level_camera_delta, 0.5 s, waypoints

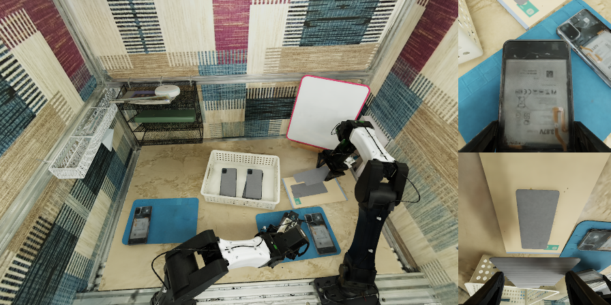R 388 753 526, -29 95 -7, 23 0 -97, 68. L 192 825 282, 36 78 52, 84 -2 -55, 76. Camera 879, -2 76 65, 100 2 0

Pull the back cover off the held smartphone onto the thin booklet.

R510569500496505515495 L487521497497499506483
